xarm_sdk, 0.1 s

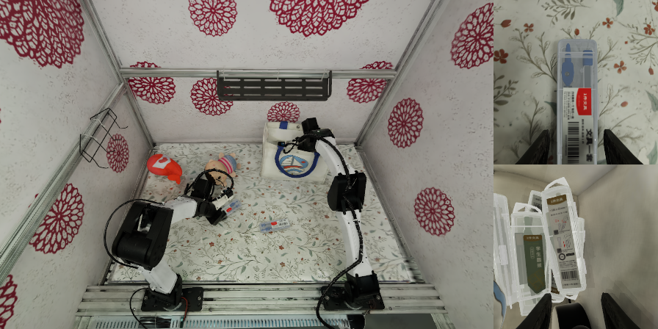R 590 -173 102, 42 29 -86, 91 -8 42, 49. L 318 164 23, 30 -39 -87, -78 -62 1, 51. Camera -128 59 886, 64 -1 -77, -1 -100 0
right.set_servo_cartesian([590.0, -172.6, 102.0, 154.1, -17.4, 93.1])
right.set_gripper_position(453)
left.set_servo_cartesian([318.3, 164.4, 23.5, 179.6, -29.3, -51.3])
left.set_gripper_position(467)

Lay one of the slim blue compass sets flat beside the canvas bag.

right.set_servo_cartesian([589.7, -176.1, 132.6, 151.1, -18.1, 94.0])
right.set_gripper_position(455)
left.set_servo_cartesian([318.4, 164.4, 23.7, 179.6, -29.3, -51.2])
left.set_gripper_position(460)
